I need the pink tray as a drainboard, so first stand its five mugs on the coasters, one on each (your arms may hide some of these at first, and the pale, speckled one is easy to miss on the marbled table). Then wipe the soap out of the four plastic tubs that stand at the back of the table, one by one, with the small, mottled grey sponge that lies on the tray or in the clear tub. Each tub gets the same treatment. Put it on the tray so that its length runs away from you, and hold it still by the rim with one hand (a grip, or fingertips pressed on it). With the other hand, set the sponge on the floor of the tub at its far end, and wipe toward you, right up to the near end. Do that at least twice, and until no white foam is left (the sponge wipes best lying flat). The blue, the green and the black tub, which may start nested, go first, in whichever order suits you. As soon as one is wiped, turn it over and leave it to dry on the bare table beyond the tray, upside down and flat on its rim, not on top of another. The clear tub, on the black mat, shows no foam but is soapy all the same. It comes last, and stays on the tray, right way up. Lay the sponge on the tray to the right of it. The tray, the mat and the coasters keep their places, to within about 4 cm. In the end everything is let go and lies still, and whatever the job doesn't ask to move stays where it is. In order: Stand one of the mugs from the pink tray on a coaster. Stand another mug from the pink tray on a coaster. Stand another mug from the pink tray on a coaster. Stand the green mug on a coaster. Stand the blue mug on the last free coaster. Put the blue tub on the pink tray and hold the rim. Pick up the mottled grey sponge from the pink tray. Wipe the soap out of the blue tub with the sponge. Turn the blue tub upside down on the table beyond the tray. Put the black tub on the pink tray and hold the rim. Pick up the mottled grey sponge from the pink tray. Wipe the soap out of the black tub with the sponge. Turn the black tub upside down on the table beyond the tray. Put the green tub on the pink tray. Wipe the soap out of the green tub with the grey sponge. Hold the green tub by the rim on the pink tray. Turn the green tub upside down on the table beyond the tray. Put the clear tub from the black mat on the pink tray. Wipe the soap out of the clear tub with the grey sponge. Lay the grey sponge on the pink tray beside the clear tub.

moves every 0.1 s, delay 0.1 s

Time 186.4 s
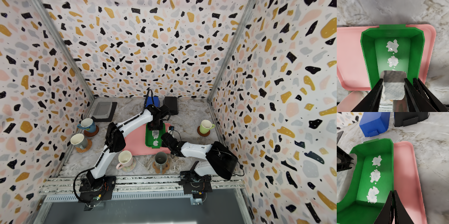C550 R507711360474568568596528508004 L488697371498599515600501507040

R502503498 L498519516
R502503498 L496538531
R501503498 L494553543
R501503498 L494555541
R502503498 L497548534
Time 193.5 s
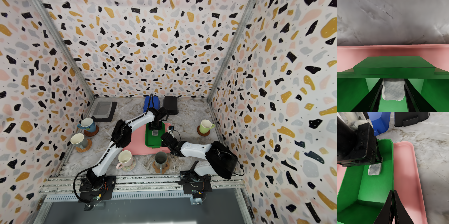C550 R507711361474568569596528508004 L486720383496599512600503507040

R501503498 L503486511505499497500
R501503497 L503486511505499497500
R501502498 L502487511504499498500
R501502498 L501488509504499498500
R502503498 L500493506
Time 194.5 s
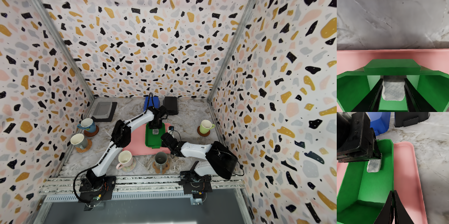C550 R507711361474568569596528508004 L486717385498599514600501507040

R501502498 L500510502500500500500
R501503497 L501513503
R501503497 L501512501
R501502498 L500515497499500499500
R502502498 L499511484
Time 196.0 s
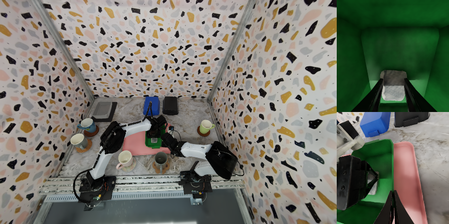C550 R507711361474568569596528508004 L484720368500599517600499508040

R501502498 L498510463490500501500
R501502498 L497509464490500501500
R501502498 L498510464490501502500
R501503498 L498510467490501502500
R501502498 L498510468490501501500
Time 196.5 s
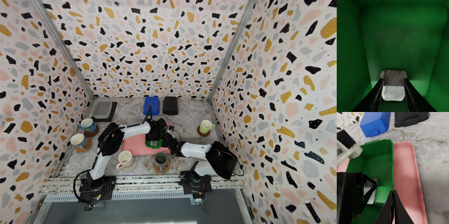C550 R507711361474568569596528508004 L484720362500599516600499508040

R501502498 L498509468490501501500
R501502498 L498509467489501501500
R501503498 L498509469489501501500
R501502498 L498509472490501501500
R501502498 L498509473490501502500
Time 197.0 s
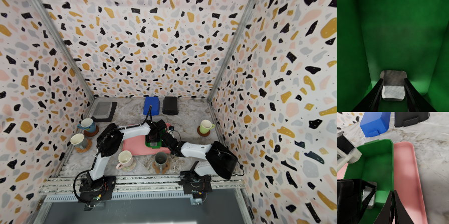C550 R507711361474568569596528508004 L484720360500599516600499508040

R501502498 L498509474490501502500
R501503498 L498509474490501502500
R501502497 L500500500500500500500
R501502497 L500500500
R501503498
R502502498 L500501498
R502502498 L500501498
R501502498 L500501497
R501502498 L500501497
R501502498 L500501498
R501502498 L500501498
R501503498 L500501498
R501502498
R501502498
R501503497 L499495505
R501502497 L499489511
R501503498 L498477524500500502500
R502502498 L498467535
R502503498 L494455539501497502500
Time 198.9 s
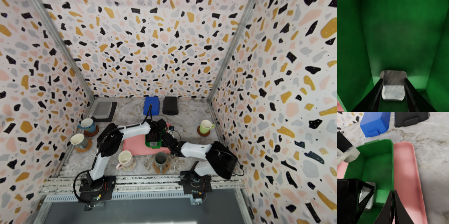C550 R507711361474568569596528508004 L485717361500599514600499508040

R501503498 L486448536502494503500
R501503498 L471449521501489504500
R501503497 L460453510500485504500
R501502497 L439472499499482504500
R501503498 L426476496502479502500
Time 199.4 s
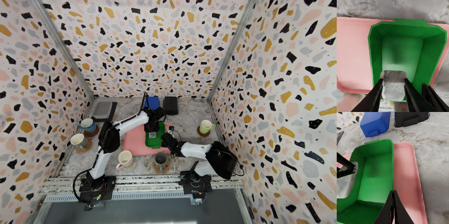C550 R507711361474568569596528508004 L479703369497599512599501517040

R502502498 L419480495505478500500
R502502498 L424483500508479498500
R501503498 L440496506510482498500
R501502498 L453508509510485499500
R501503497 L473522514510491499500
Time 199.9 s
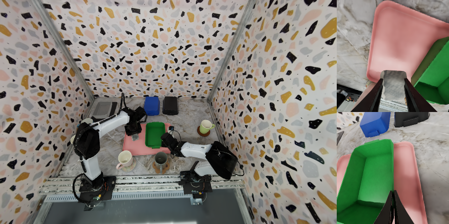C550 R507711361474568569596528508004 L448701361491599505591506541040

R501502497 L487530518510495499500
R501502498 L497530521511497499500
R502503498 L500529524511498499500
R501502498 L501523524510498499500
R501503498 L500520523509498500500
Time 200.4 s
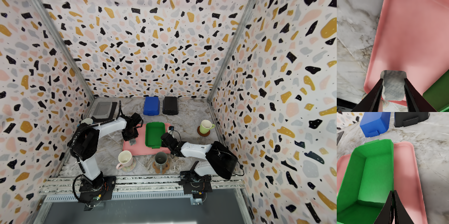C550 R507711361474568569596528508004 L443715359492599506589504545040

R501503498 L499514521508498500500
R501502498 L498510520507498501500
R501503498 L497506518506498501500
R501502498 L497505517506498502500
R501502498 L496503515505498502500
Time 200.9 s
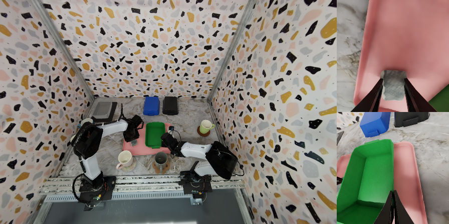C550 R507711361474568569596528508004 L444720361493599509589502545040

R501502497 L495501515505498502500
R501502497 L495501514505498502500
R501503498 L495501514504498502500
R502503498 L495500513504498502500
R502502498 L495500512504498502500
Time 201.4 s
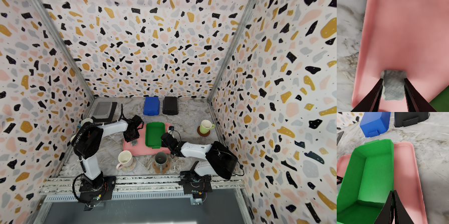C550 R507711361474568569596528508004 L444721362494599510589501546040

R501502498 L496499511503498502500
R501503497 L498499508502499501500
R501503497 L500498506
R501502498 L500499503
R502502498 L501499501
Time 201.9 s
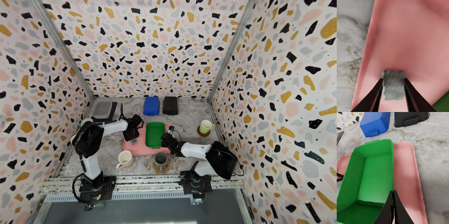C550 R507711361474568569596528508004 L443721364491599512588502547040

R501502498 L501499501
R501502497
R501502498 L502499500
R501502498 L502499500
R501502498
R501503498
R501502498
R501502498
R501502498 L501499499500500500520
R501502498 L501499499500500500520
R501502498 L501500499500500500513
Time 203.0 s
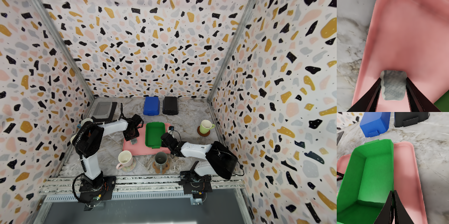C550 R507711361474568569596528508004 L443721365491599513588501547053

R501503497
R501503497
R501502498
R502502498
R501502498
R501502498 L500488500
R501502498 L500477500
R501497500 L502454499502501500500
R500492502 L503436496504501500500
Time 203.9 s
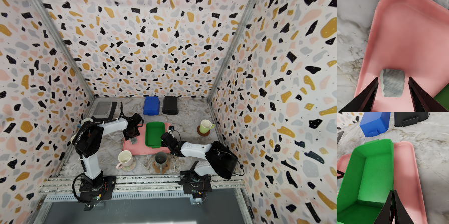C550 R507711361474568569596528508004 L443718366492599513588501548059

R499475503 L508421493510502500500
R498459505 L513416488515503501500
R498440506 L515420484517503502500
R495424508502499502496 L514424484518503503500
R491414511505499506496 L512426488519502503500
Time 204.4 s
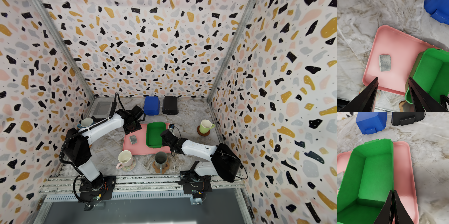C550 R509705359479574563597523506004 L451690365495595530590491543059

R489412512506500508496 L511425490520501503500
R489429514502503516496 L511423491522501503500
R488443516498506523496 L510421491522501503500
R485455520495509532496 L511423491523501503500
R479458522494510538496 L511425492523500503500
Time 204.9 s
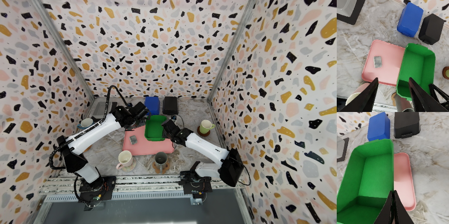C550 R509686361476576560595531499004 L462661362498584554592481533059

R472456525495510543496 L519439495523500504500
R468453528496511546496 L526452499522499505500
R465448532498511548496 L539472504521499506487
R464444534499512549496 L548481508522499506487
R465443535500512549496 L543488509520499504492
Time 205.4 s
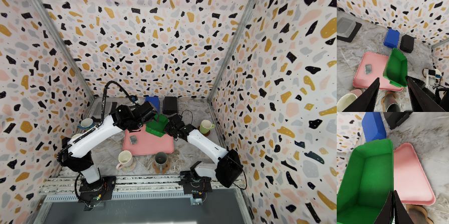C550 R507685365459577549575559470004 L476640359501566575594473522051

R466442535501512548496 L537488510519499501500
R468444535501512547496 L519485510514498499500
R470445534501512547496 L508483508511497498500
R473446531503510541496 L501485507508498498500
R477445529506508536496 L499488505506498499500
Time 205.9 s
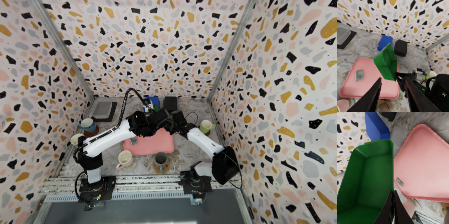C550 R501682372440563549534576444004 L488640360501556583595474517047

R481445525511504527496 L499491504505499499500
R485448521514502520496 L499492503504499500500
R488451518516500515496 L500493503503500500500
R490454517517499512496 L499495502
R491456516517499510496 L500497501
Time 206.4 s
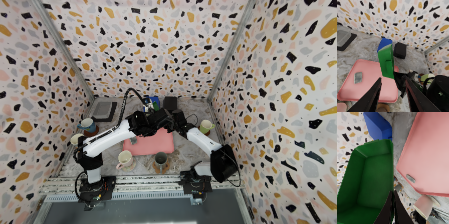C550 R497679375433555550515576437004 L488638361500552585595473517047

R492456516517499509496 L500498500
R492459515516499508496
R493461514515499508496
R494465512514499507496
R495470510512499505496
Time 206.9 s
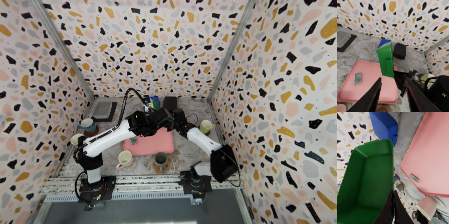C550 R496675377430549553512580441004 L489637361500552586595473516047

R496478506509499504496
R498486503506500502496
R499493501503500501496
hold
hold
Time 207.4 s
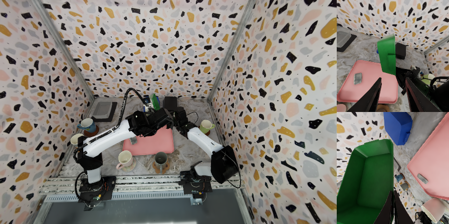C550 R495668379428540556508586449004 L489637361500552586595473516047

R500502500
R500502500
R500502500
R500502500
R500502500
R500502500
R500503500
R501503500
R500503499
R500503499
R500503499 L499502504
R501503500 L498505509501500499500
R501503500 L498512519
R500502499 L498517528502500499500
R500503499 L501516530
R500503499 L505515527
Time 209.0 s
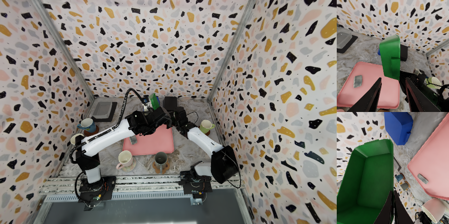C550 R495668379428540556508586450004 L486641366498551586595474518047

R501502500 L509509521501502497500
R500502499 L509508518501503497500
R500502499 L508508514500502498500
L507510512
L506508509
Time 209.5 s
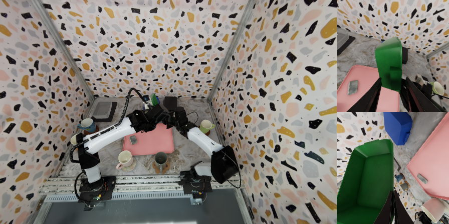C550 R495668379428540556508586449004 L486643373499549587594471518047

L506509507
L506509506
L506510505
L506510505498502501460
L506510505498502501460
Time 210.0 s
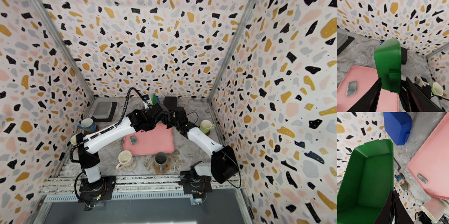C550 R495668379428541556509586449004 L486643374499549587594471517036

L505510504498501501475
L504510504499501501480
L504509503499500501480
L503509503499500501480
L502507502
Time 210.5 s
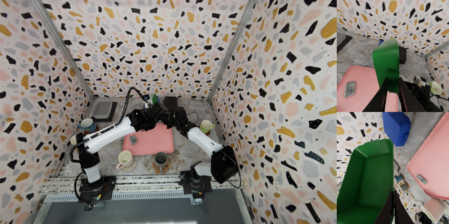C550 R496669379429542557508585448004 L487643375501549587594470516022

L502507501
L502507501
R499498500 L501506501
R498497500 L501505501
R498496500 L500504500
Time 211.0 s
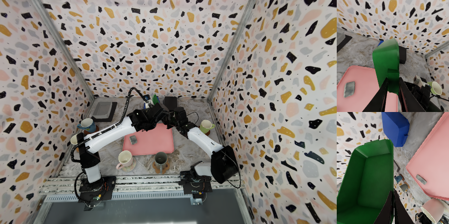C550 R496670379430542557509585447004 L487644375501549587594470516022

R497495500 L500503500
R497495500 L500503500
R497495500 L500503500
R497495500502499501522 L500503500
R498495500502499501522 L500503500
R498496500502499501516 L499502499
R502499501 L497495497
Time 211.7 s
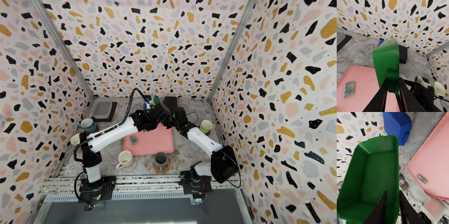C550 R495669379428541556509586449025 L488647376500550587594472517022

R502499501 L496494496
R502499501 L496494496
R509498500 L496494496
R517496498 L497494496
R533494495 L496495497
R548492493 L496496497
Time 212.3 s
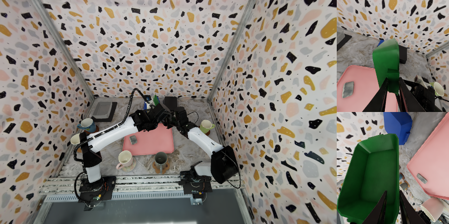C550 R497668379427540555509586450025 L489646376500550587594470517022

R548496492 L496498497
R539503491496501497500 L497500498499501503490
R519520488490498496500 L501494500
R508528489487498496500 L502492502503500497490
R504526491488499496500 L503492502503500497490
